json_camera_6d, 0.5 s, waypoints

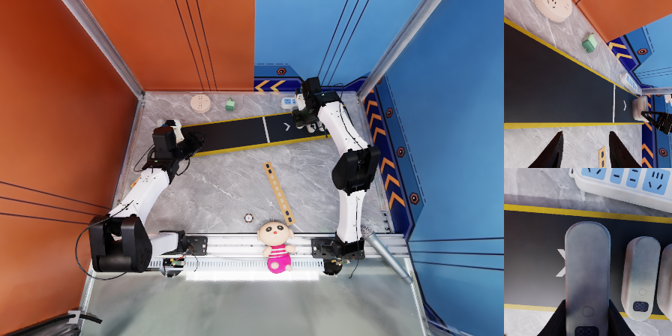R 211 -207 884, -8 2 100, 97 -23 8, 34. L -202 -117 795, 41 -49 77, 64 -45 -62, 44. Camera 853, 0 -36 -93
{"right": {"position": [0.211, -0.207, 0.884], "rotation": [-0.226, -0.974, 0.005, 0.971, -0.225, 0.082], "gripper": 0.034}, "left": {"position": [-0.202, -0.117, 0.795], "rotation": [-0.652, -0.747, -0.126, 0.640, -0.454, -0.621], "gripper": 0.044}}

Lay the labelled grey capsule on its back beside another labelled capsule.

{"right": {"position": [0.224, -0.205, 0.884], "rotation": [-0.149, -0.988, 0.045, 0.987, -0.146, 0.065], "gripper": 0.015}, "left": {"position": [-0.334, -0.168, 0.866], "rotation": [-0.105, -0.680, -0.725, 0.977, -0.207, 0.052], "gripper": 0.044}}
